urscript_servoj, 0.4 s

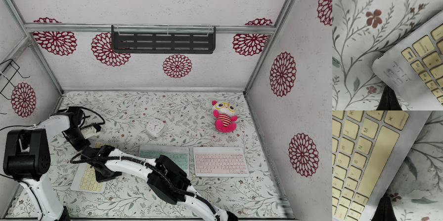R joints 66 142 123 -62 1 48, 217 176 14, 11 17 -98, 32 -94 -12, 0. L joints 4 114 75 -51 -2 48, 356 331 13, 2 3 -100, -70 -71 -3, 0. Camera -112 -71 881, 63 -1 -77, 0 -100 1
servoj([1.1483, 2.4793, 2.1419, -1.0744, 0.0153, 0.8404]) # right
rq_move(255) # right
servoj([0.0622, 1.9868, 1.3142, -0.8892, -0.0385, 0.8342]) # left
rq_move(255) # left

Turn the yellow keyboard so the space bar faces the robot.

servoj([1.2173, 2.4798, 2.1024, -1.1350, -0.0147, 0.8423]) # right
servoj([-0.0657, 2.0735, 1.4175, -0.9271, 0.0413, 0.8591]) # left
